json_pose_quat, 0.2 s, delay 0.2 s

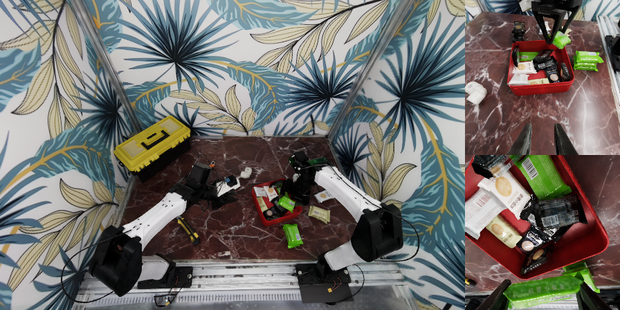R 257 -192 127, -3 20 -98, -39 -90 -17, 65. L 251 42 173, 12 -83 -55, -99 -16 2, 22. Camera -109 70 895, 62 -3 -78, -2 -100 2
{"right": {"position": [0.257, -0.192, 0.127], "rotation": [0.096, -0.975, 0.199, 0.033], "gripper": 0.065}, "left": {"position": [0.251, 0.042, 0.173], "rotation": [0.316, 0.672, -0.566, 0.357], "gripper": 0.022}}

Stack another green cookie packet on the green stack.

{"right": {"position": [0.207, -0.205, 0.121], "rotation": [0.080, -0.915, 0.390, 0.063], "gripper": 0.063}, "left": {"rotation": [0.316, 0.671, -0.567, 0.358]}}
